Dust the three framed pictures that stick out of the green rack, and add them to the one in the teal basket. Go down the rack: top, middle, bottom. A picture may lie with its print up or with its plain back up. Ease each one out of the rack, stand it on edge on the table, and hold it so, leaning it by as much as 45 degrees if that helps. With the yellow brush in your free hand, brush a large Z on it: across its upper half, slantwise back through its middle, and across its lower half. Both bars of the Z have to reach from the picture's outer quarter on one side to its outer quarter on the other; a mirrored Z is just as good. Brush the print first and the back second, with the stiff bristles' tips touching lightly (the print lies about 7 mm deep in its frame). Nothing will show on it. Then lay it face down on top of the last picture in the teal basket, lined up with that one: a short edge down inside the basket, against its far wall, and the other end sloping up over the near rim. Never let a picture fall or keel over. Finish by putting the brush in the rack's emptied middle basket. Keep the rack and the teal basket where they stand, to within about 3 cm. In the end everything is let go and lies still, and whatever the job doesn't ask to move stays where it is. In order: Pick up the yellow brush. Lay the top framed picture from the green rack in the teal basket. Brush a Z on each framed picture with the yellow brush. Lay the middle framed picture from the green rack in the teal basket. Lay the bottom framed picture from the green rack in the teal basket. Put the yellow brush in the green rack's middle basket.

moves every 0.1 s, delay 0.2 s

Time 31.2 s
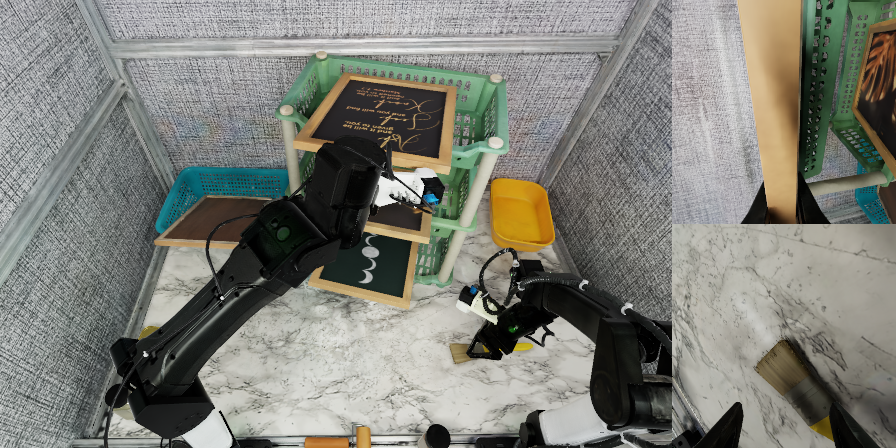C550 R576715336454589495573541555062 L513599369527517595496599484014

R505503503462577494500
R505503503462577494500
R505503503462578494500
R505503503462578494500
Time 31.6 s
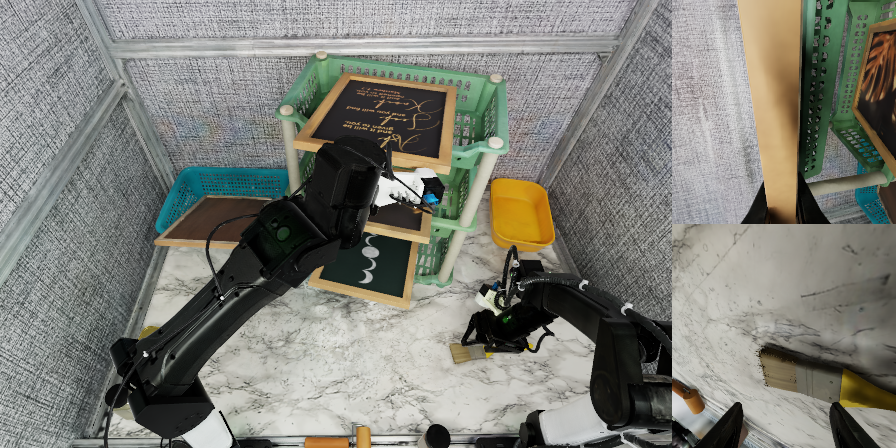C550 R576715335454588495584542466062 L513599369527517595495599484014

R505503503462578494500
R505503503462577494500
R504503503473561488500
R503504503483544481500
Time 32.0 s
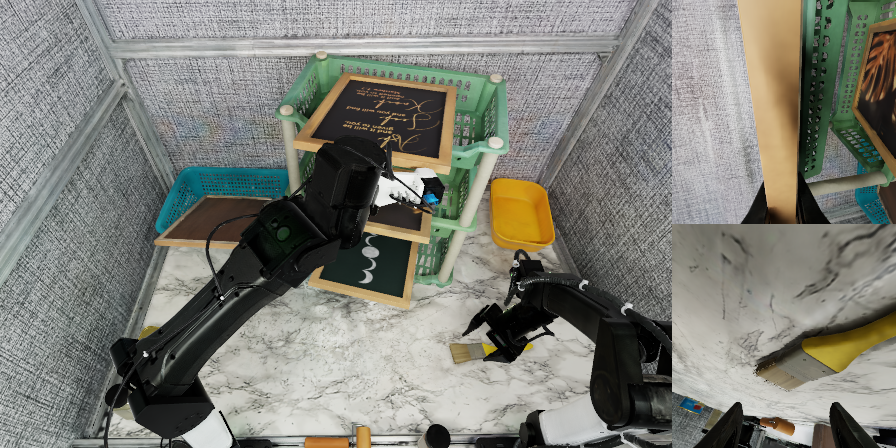C550 R576715335454588495544519412062 L513599369527517595495599484014

R503506504492525483500
R507508506497515487500
R511508507499510491500
R510507506501506493500
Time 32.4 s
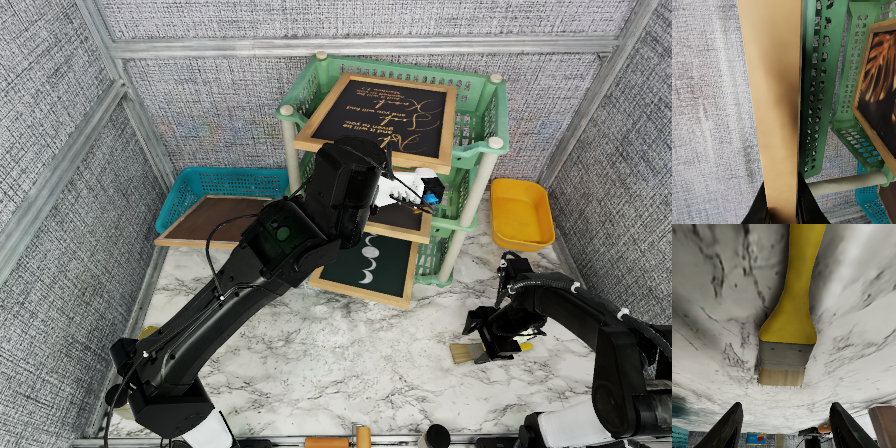C550 R574715334462592495515500401062 L513599369527517595495599484014

R509506505501503494500
R508505505501502495500
R508504505502501495500
R507504505502501495500
